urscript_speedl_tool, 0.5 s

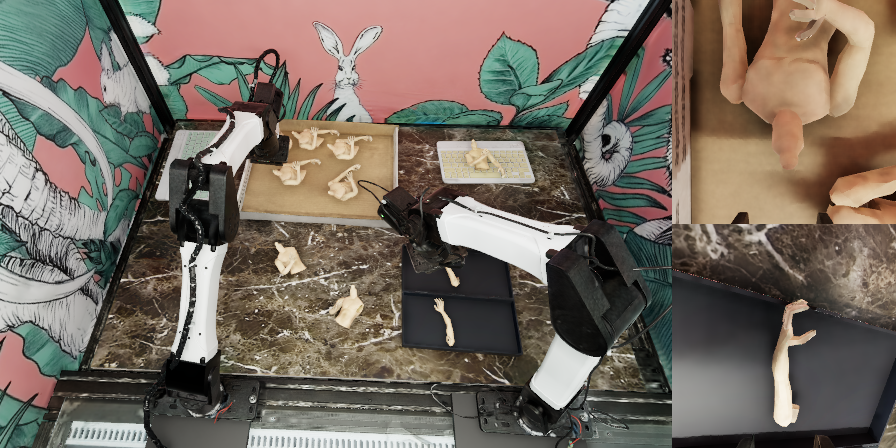R 217 748 391, 37 90 24, 89 -42 18, 26. L -172 774 690, -6 93 37, 100 8 -5, 31. Camera 831, -1 84 54, 100 1 0

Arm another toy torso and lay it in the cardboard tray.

speedl(in_tool([0.000, 0.000, 0.000, 0.00, 0.00, 0.00]), a=5) # right
rq_move(181) # right
speedl(in_tool([-0.108, 0.012, -0.037, -0.07, -0.39, -0.57]), a=5) # left
rq_move(165) # left
